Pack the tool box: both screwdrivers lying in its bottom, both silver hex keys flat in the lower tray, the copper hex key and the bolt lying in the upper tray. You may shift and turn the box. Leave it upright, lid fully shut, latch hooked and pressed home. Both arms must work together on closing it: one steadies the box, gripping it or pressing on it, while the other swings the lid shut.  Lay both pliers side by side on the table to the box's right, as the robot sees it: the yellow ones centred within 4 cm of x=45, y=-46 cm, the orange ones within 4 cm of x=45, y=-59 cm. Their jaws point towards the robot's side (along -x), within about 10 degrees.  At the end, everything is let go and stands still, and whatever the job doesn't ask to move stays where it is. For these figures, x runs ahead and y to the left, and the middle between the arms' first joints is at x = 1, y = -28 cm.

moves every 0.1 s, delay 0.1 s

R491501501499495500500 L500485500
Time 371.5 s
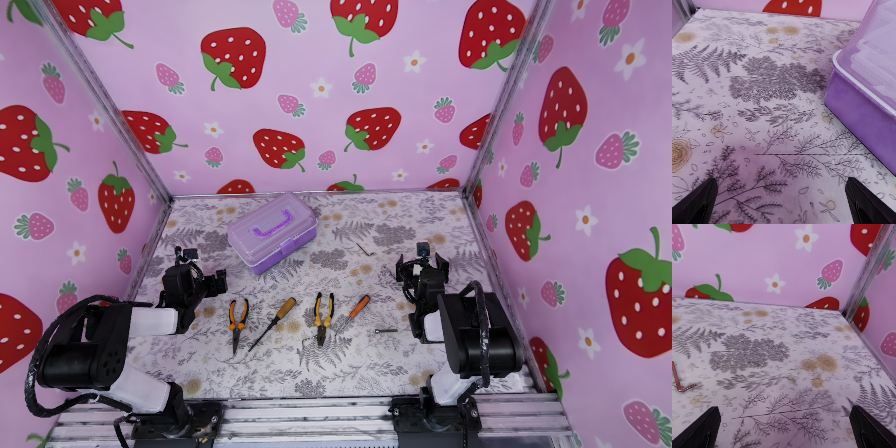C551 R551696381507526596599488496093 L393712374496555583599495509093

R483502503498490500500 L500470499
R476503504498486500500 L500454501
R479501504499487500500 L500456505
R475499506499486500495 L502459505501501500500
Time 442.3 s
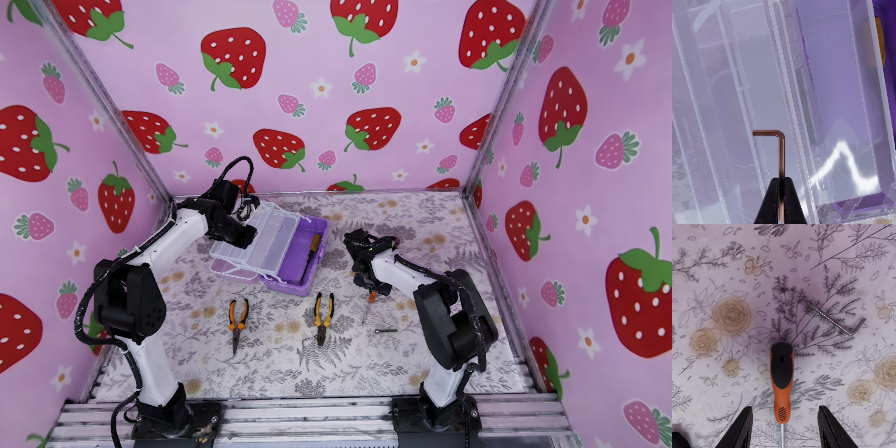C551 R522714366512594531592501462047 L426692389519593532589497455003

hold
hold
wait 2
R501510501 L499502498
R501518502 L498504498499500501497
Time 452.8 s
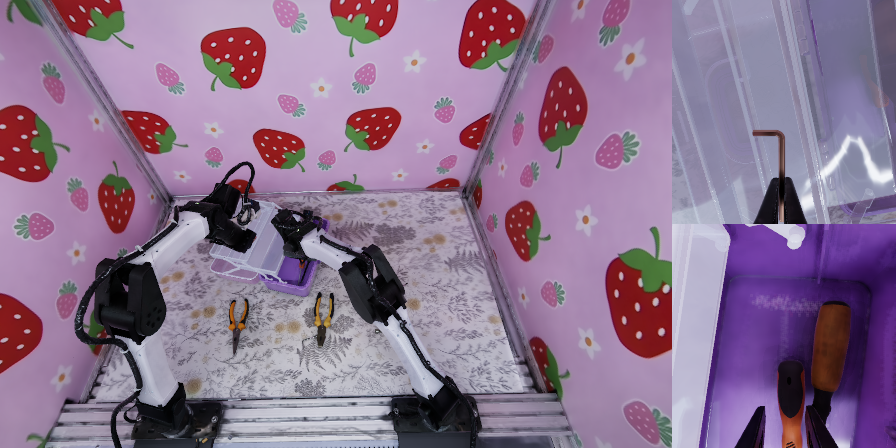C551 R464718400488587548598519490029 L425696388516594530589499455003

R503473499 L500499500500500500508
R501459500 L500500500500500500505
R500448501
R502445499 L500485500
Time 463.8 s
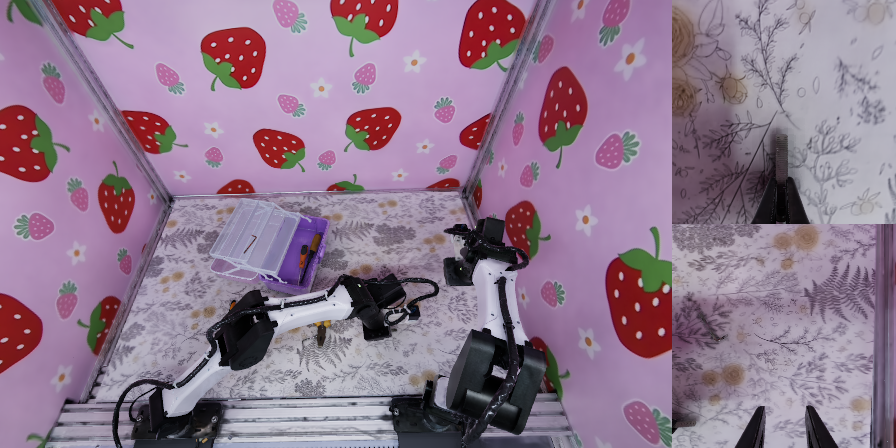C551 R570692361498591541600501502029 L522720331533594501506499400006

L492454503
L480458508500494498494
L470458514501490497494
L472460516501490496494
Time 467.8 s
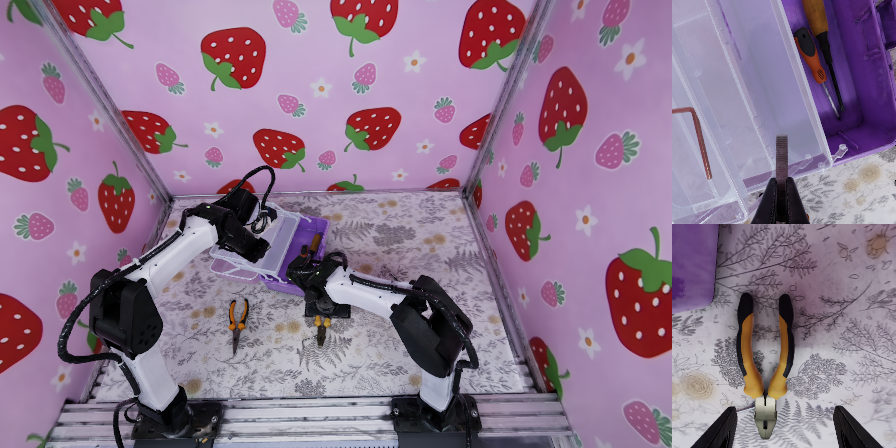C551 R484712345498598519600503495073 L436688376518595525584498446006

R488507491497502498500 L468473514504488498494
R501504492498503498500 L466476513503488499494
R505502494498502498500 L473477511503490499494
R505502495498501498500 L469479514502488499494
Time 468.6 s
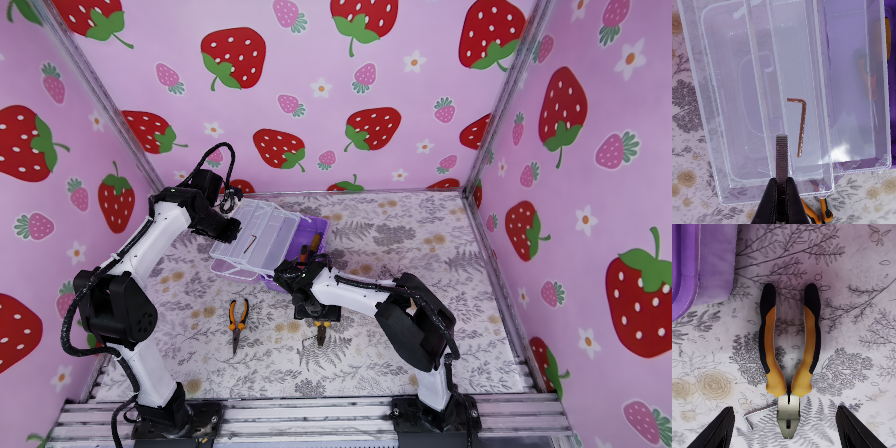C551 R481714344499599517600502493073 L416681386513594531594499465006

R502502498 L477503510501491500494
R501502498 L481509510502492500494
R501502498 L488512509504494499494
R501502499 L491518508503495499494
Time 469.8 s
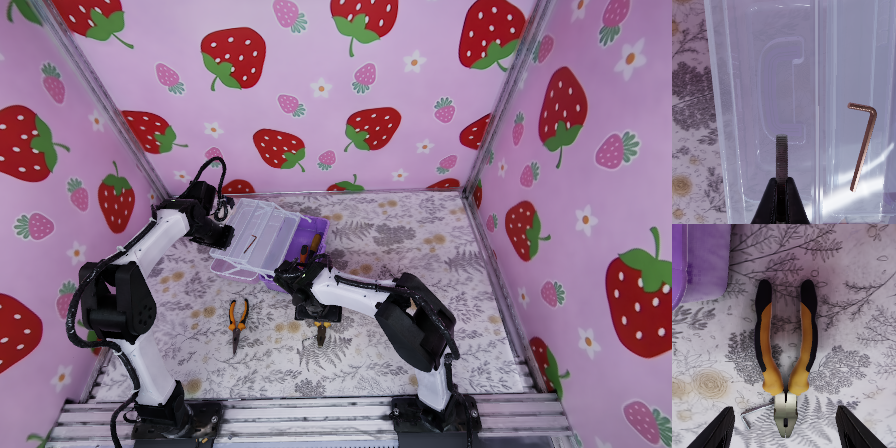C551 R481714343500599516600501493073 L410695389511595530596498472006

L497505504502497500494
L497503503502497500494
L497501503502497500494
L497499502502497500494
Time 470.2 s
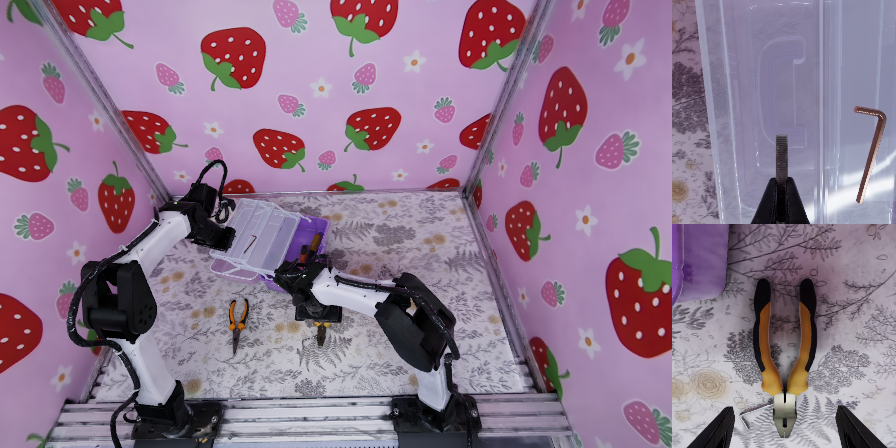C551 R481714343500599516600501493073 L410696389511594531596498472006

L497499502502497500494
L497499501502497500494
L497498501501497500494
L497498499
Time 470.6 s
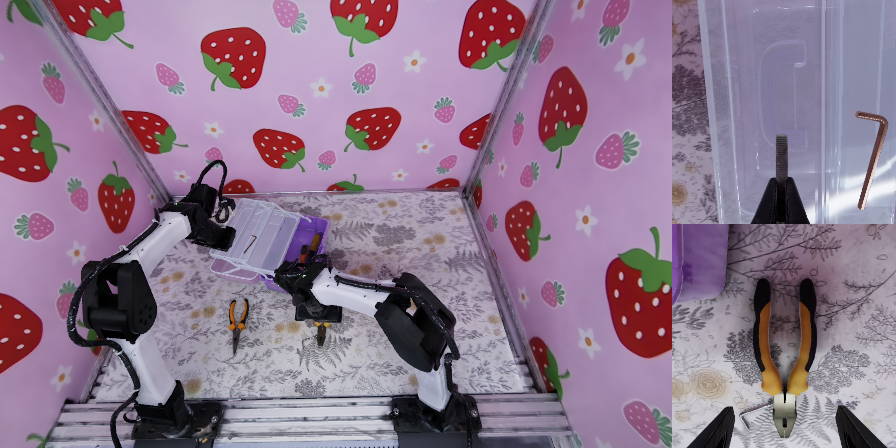C551 R481714343500599516600501493073 L410696390511594533596498473006

L497498498
L498498498
L498498498
L498498498
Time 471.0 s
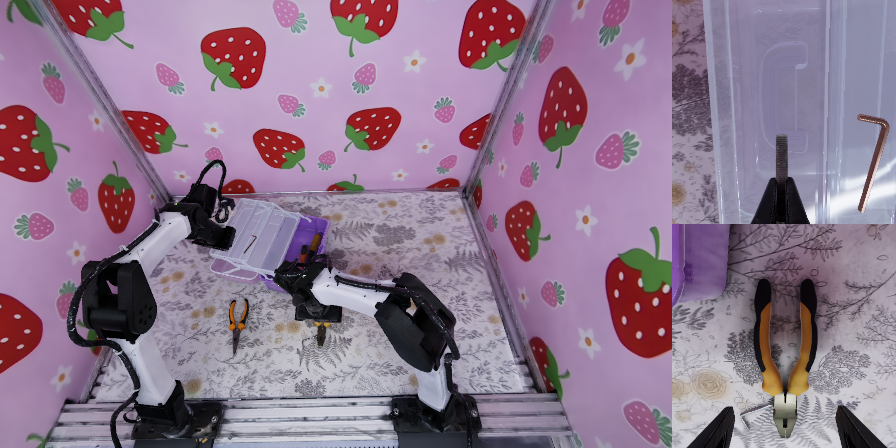C551 R481714343500599516600501493073 L410696390511594533597498474006

L498498498
L498498498
L499498498
L500498498
L501498498
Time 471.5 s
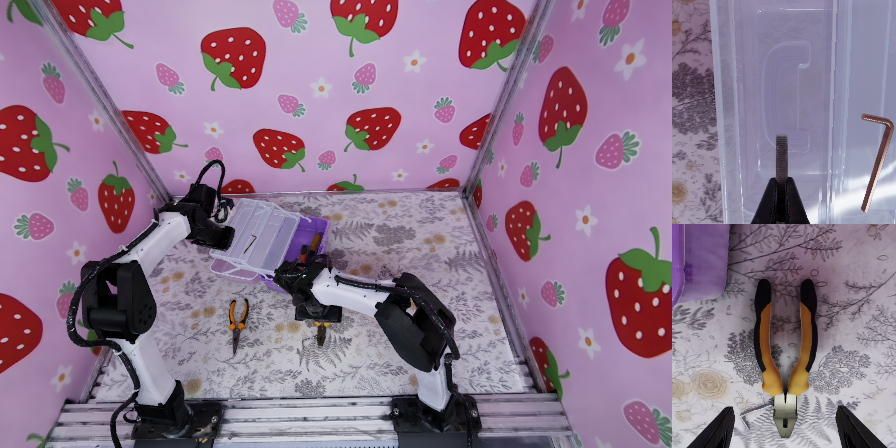C551 R481714343500599516600501493073 L409697390510594533597498475006

L501498498
L501499499
L502498500
L502499500
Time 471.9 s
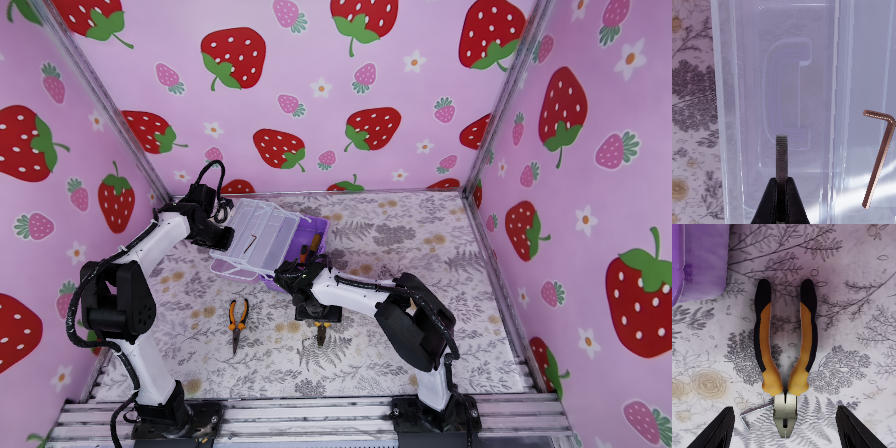C551 R481714343500599516600501493073 L409696389510594532597499475006

L502499500
R500509500 L502499501
R501517500 L501499501
R501522500 L501499501
R500518501 L501499501
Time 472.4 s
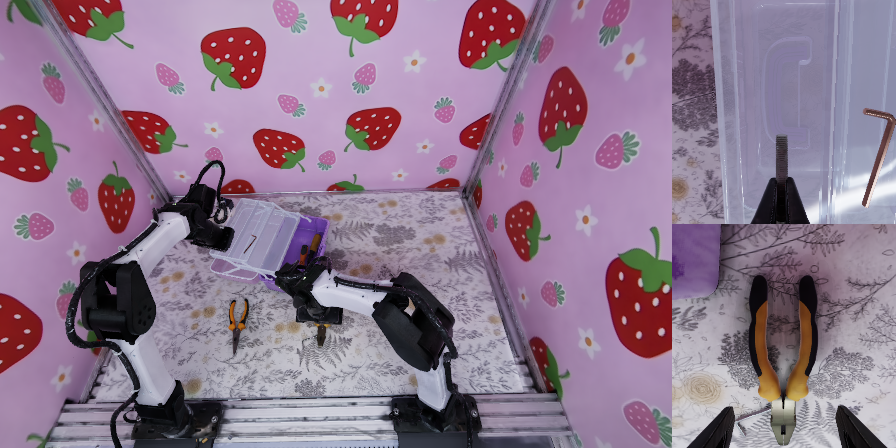C551 R482719342502599515600499493073 L409696389510594532597499475006

R497513504 L501499501
R496509505
R496509505
R498509504
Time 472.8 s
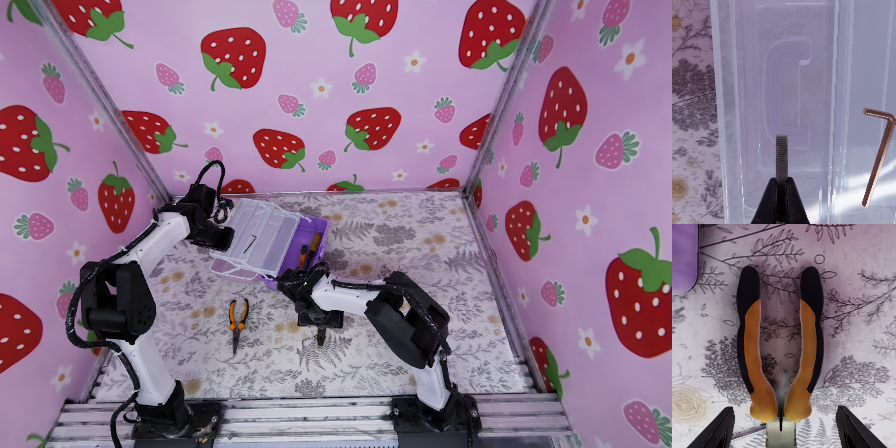C551 R482723342501599516600500493073 L409696389510594532597499475006

R499509504
R499506503
R499505503
R499505504
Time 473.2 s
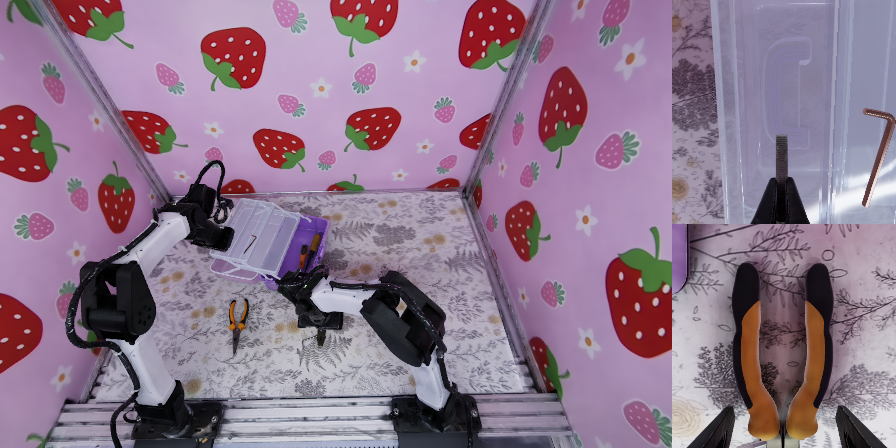C551 R482726343501599516600501493073 L409696389510594532597499475006

R500504503
R501502503
R501500502
R501499502
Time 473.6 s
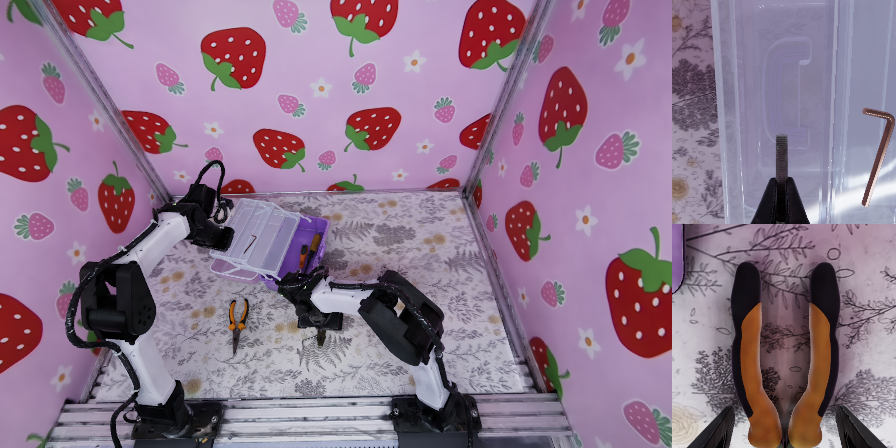C551 R481727343500599516600501493073 L409696389510594532597499475006

R501499502
R501499502
R501499502
hold
R500499501501500500460
R500499501501500500460
R500499501501500500460
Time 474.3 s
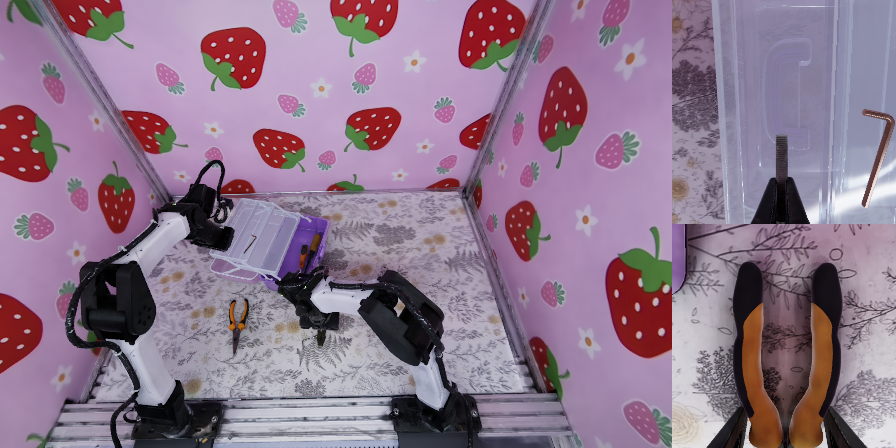C551 R481727343500599516600501494050 L409696390510594532597499475006

R500499501501500500460
R500499501501500500460
R500499501500500500460
hold
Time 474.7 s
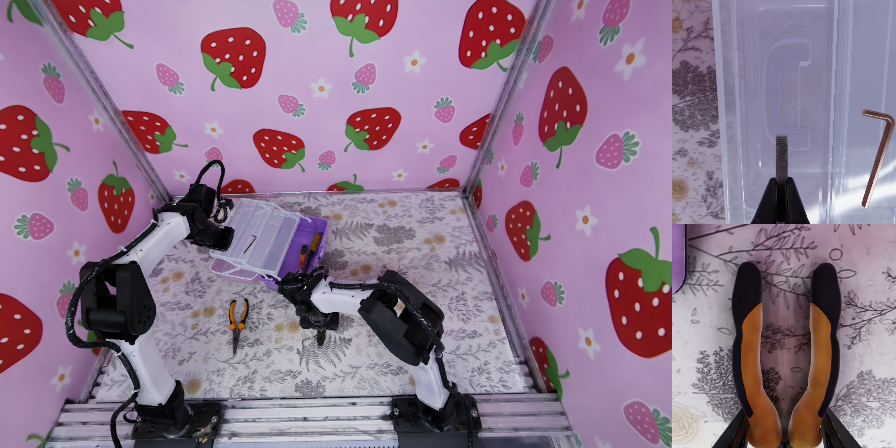C551 R481727343500599516600501494050 L409696390510594532597499475006

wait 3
R500485501 L500500500500500500514
R500471500 L500500500500500500508
R502457504 L500500500500500500505
R502445510
R509452523503499503490 L500486500
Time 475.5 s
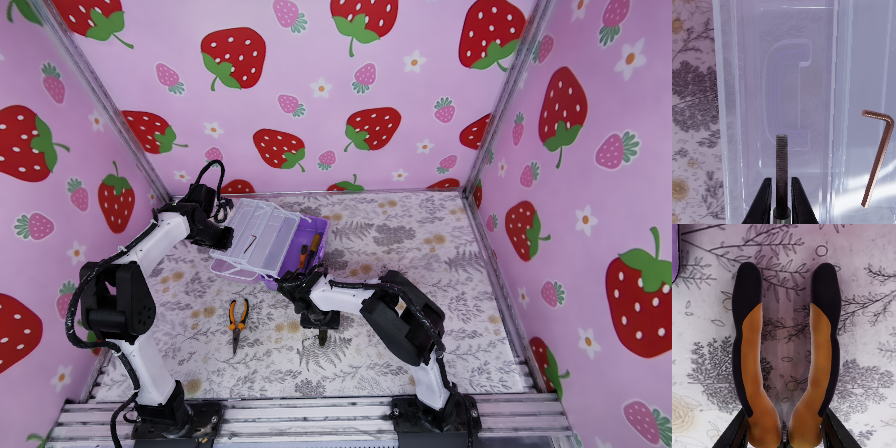C551 R483721343503599514600498494050 L409696390510594533597499475013

R518466531503498503490 L500471499
R517481523 L500471500
R517488524501496501490 L500463500
R515489528501495502490 L499462496
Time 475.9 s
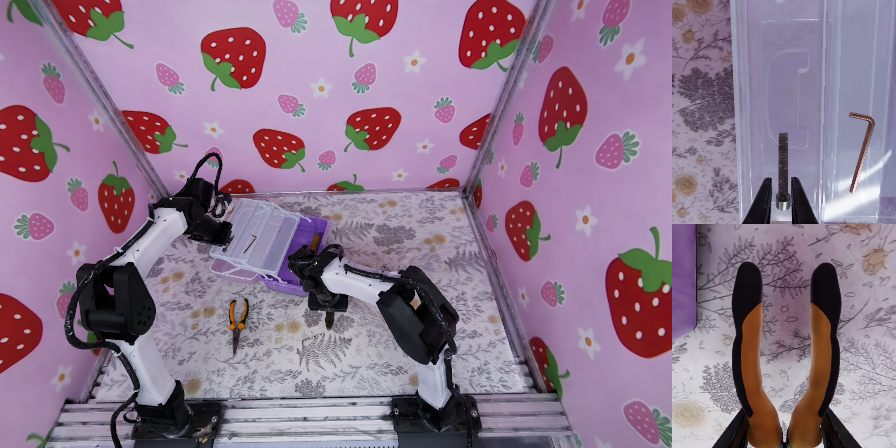C551 R490716351503599515600498493050 L409689391510593535597499475013

R508489523502495502490 L499471494
R511490530502496503490 L507476487497504500500
R512492534502495503490 L514483477496507500500
R506493528502495503490 L513487480496506500500
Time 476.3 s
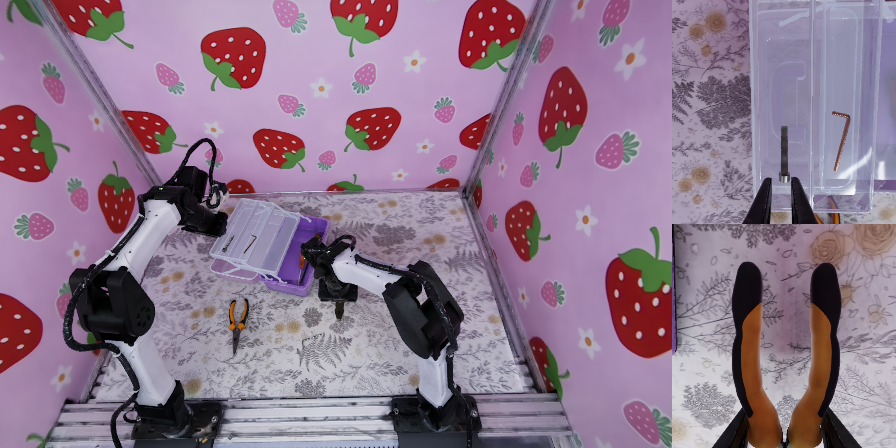C551 R495715358502599515600499496050 L409681389510594534597499474013

R509496531502495502490 L521492477498510500500
R510497533502495502490 L526502473498512500500
R505496528502495503490 L522508476497511500500
R509495533503496503490 L525511476498512499500
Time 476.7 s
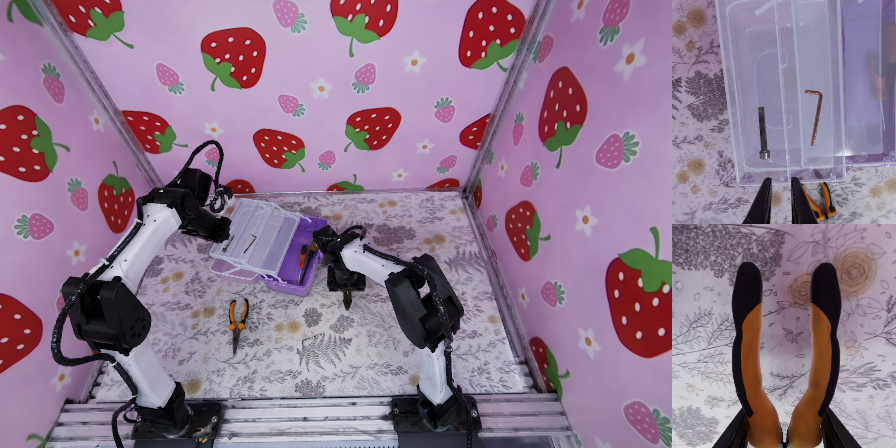C551 R501716366502599514600498499050 L416679381512594532594500465013

R512495536503495503490 L527511478500513499500
R506494531503495503490 L522510482500511499500
R510495534503495503490 L526508482501512498500
R511495535503495503490 L529509482501513498500
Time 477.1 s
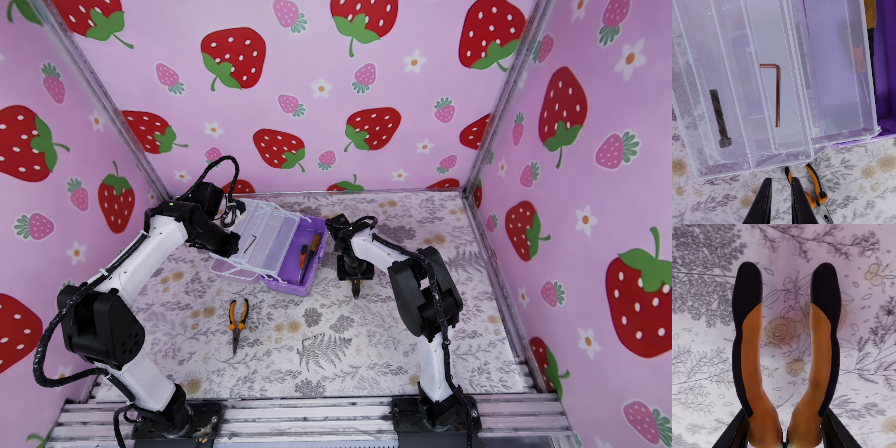C551 R508717376501599514600499501050 L423683373515594530589500454013

R506494530503495503490 L523509484500511498500
R510495532503496502490 L527509481500513498500
R513495534502495502490 L529510479500513498500
R508495530502496503490 L523509482500511499500
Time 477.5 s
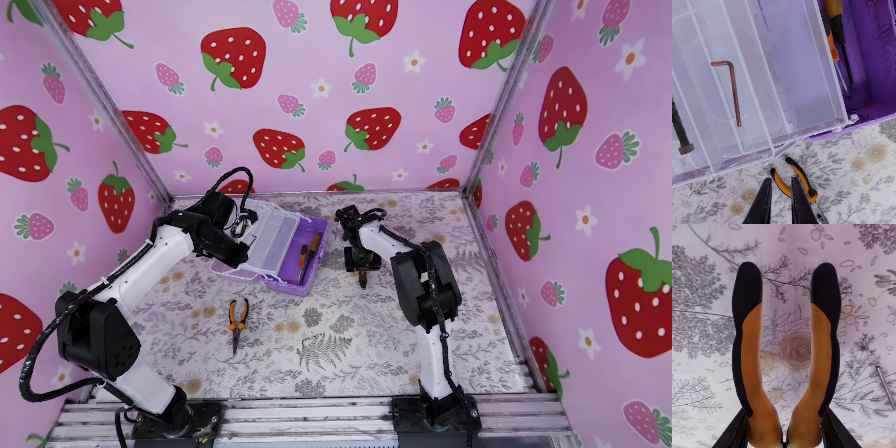C551 R512718383501599515600499504050 L429685367518594528584500445013

R511502530502496503490 L527509480500512499500
R511508528502496502490 L528510479500513498500
R505506524502496502490 L523510482500511498500
R501514521503497503490 L526510479499512498500
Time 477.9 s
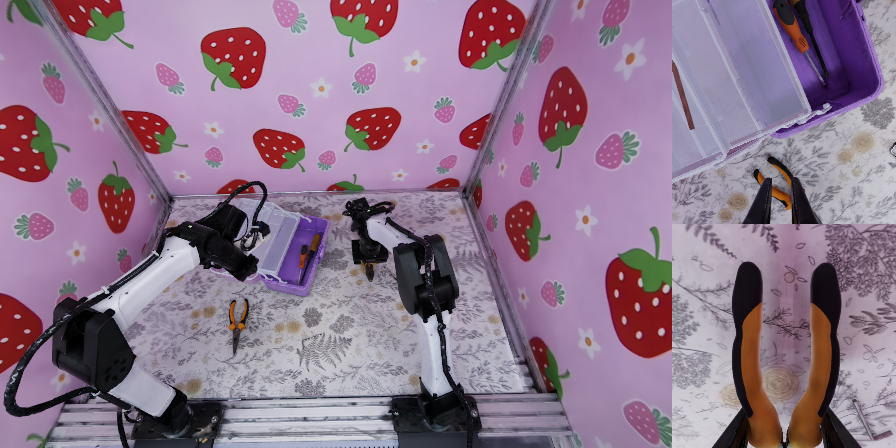C551 R517722390501599513600498506050 L436688359522594525576500435013

R497520517504497503490 L529510478500513498500
R494516515504498503490 L524509482500510499500
R495511511503499503490 L526510478499512499505
R496504508502500503490 L527511478499512499505
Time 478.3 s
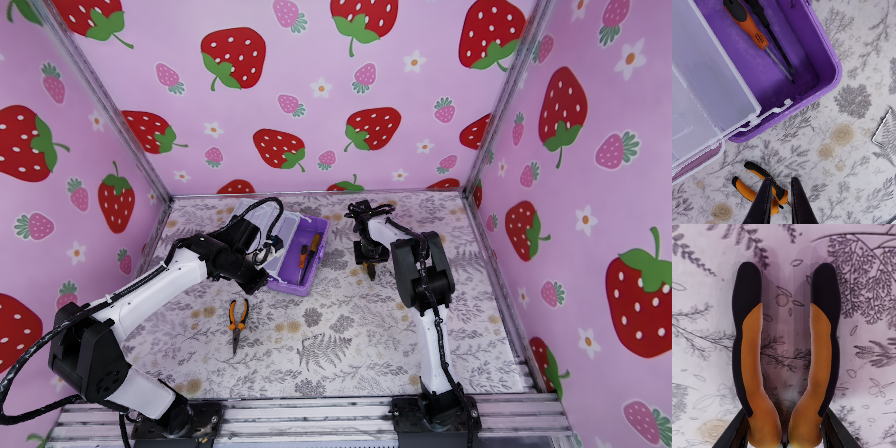C551 R518727393500599515600498508050 L444690352525594523568500427015

R496500506502500503490 L522510482499510499500
R497500505 L525511478499511499500
R497500504 L527511477499512499500
R497500504 L522510481499510499500
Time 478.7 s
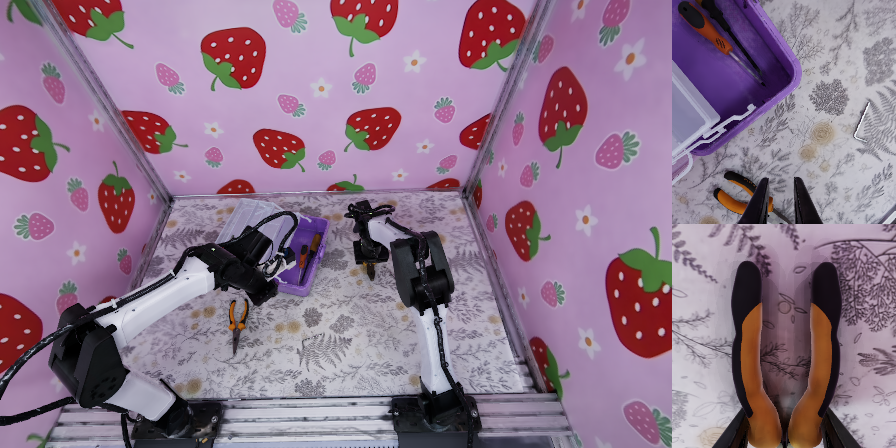C551 R517727393499599516600500508050 L450694345527594520560500420017

R498500503 L525510478499512499500
R499500502 L527512476499512499500
L522510480499510499500
L525511477499511499500
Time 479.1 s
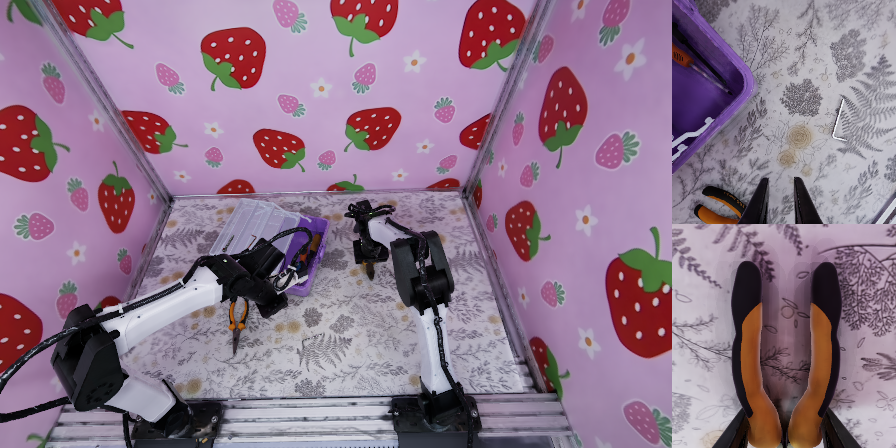C551 R517727394498599516600501508050 L458696338529594516549500413017

L526512477499512499500
L521512481499510499500
L522517480498510500505
L519521483498508500505
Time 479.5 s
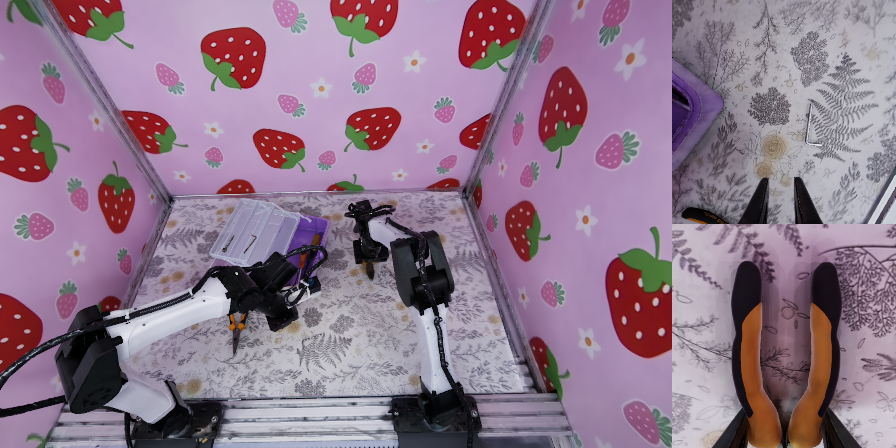C551 R517727394498599516600501508050 L464698331532594514540500408020

L519524483498508501500
L514522488497506501500
L509522494497504501500
L506522498498502501500
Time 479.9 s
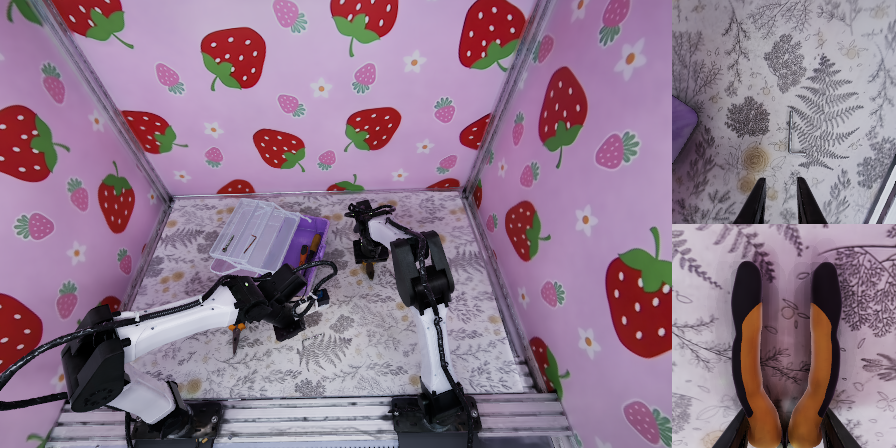C551 R517727394498599516600501508050 L468702327533593513534501406022

L505524496497502501500
L504524497497502502500
L504521497497502501500
L505520497498502501500
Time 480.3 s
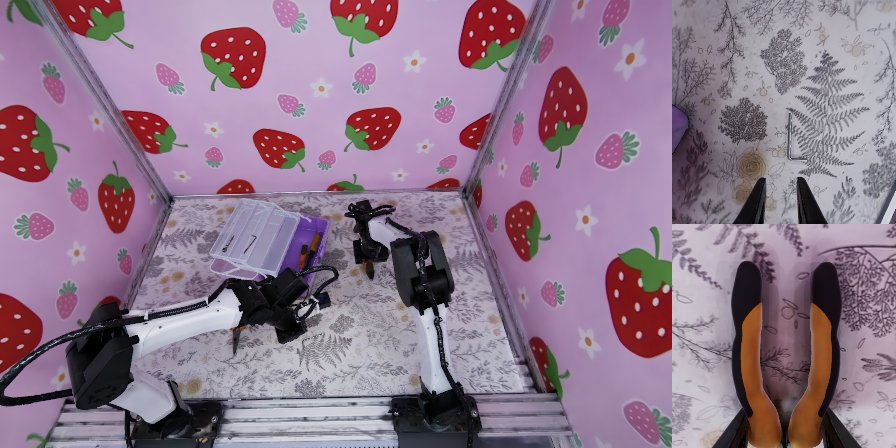C551 R517727394498599516600501508050 L468706328533593513534500406022

L504519496498502501500
L504520496497502502500
L503518497497502502500
L503515497497502502500
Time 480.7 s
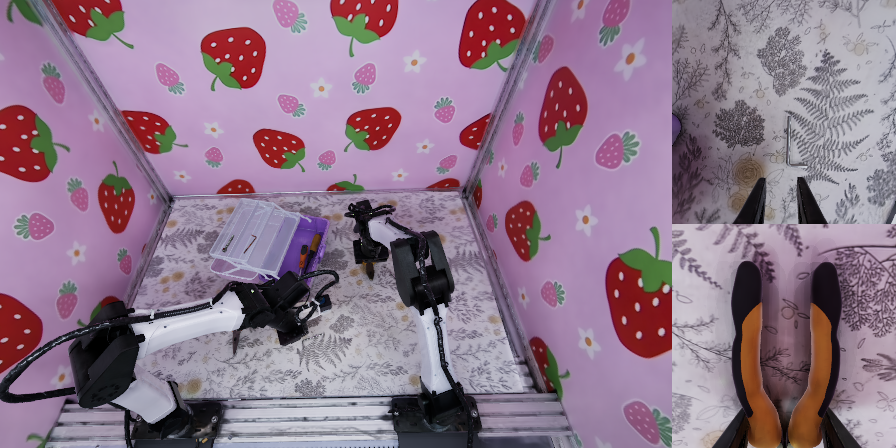C551 R517727394498599516600501508050 L469708327534593513534501406022

L502513497497502502500
L502512496497502502500
L501512496497502502500
L501512496497502502500
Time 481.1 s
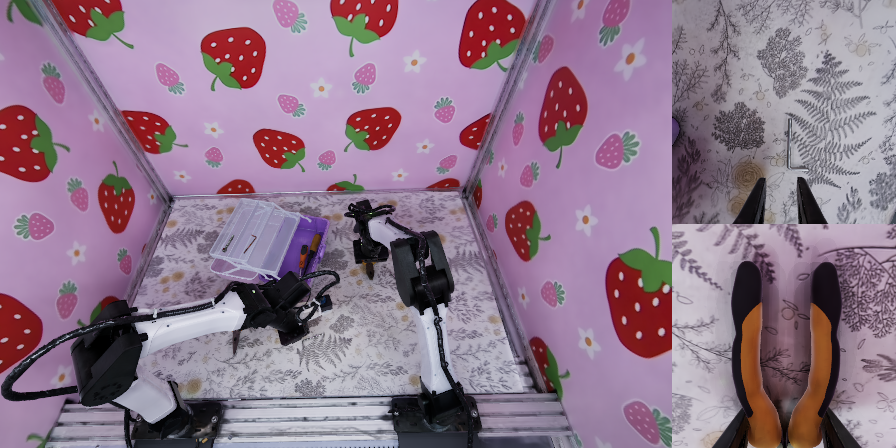C551 R517727394498599516600501508050 L469709328534593513534501406022

L501510496497502502500
L501506496
L501502498
hold
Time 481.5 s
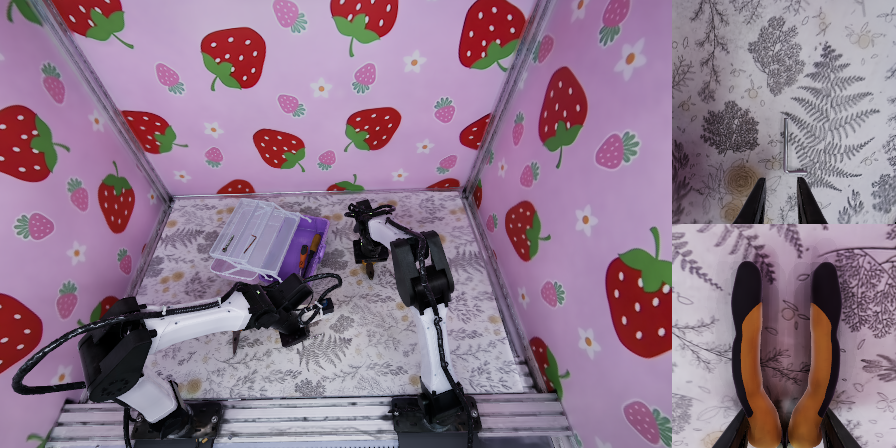C551 R517727394498599516600501508050 L469712327532594510532499405022

hold
hold
hold
R500500500500500500522 L501512500
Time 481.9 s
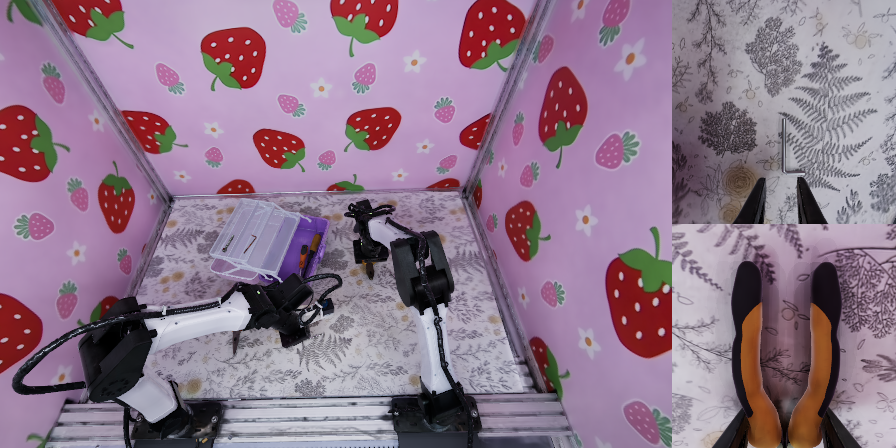C551 R517727394498599516600501508050 L469712326533594510532499405022

R500500500500500500522 L503525499
R500500500500500500520 L504532499
R500502498 L505531500
R504488493500498500500 L507518504
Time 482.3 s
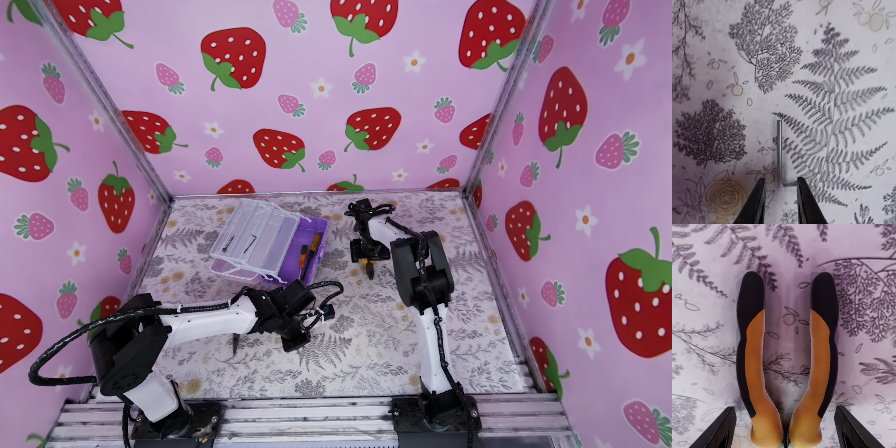C551 R516726395498598517600501508071 L469721325530595507531498405022

R507474490502496500500 L508508506503499497500
R509463488503495500500 L506504505502499497500
R518460480507491501500 L504504503
R525465472510486503500 L501505501
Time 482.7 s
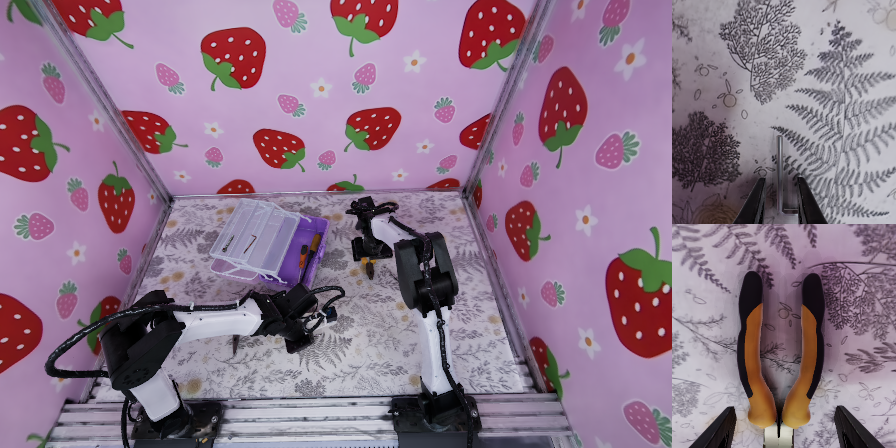C551 R518719394496598521599501512071 L471723326533594509531499405022

R521480474507488502500 L500504500
R521489479509485503500 L499503500
R519495482513482504500 L499503499
R521500475513480504500 L498503499
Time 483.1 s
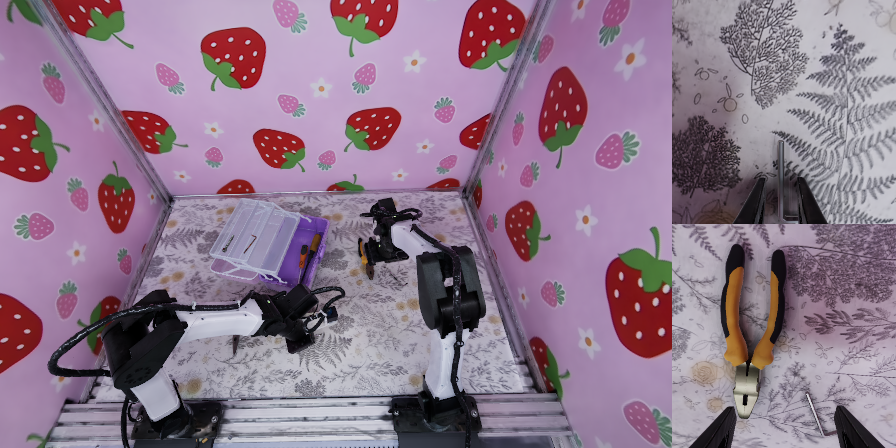C551 R529716383491596526597503525071 L472723327533594510531499405022

R520496480515481504500 L498503499
R513492491516482504500 L498502499
R504493497512486503500 L498503499
R501495496510487503460 L498503499
